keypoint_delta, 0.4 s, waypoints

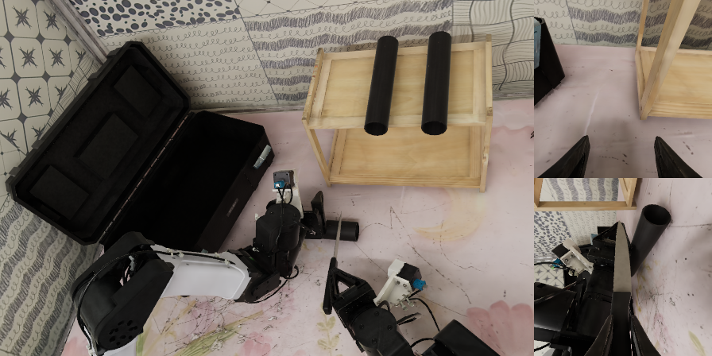R -121 781 317, -46 21 87, 8 98 -19, 18. L -177 815 509, 21 39 90, 98 -5 -20, 61. Camera 866, -25 79 56, 95 30 0

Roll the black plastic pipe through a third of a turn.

R501501511501522495499486502 L496521503495521491504516492
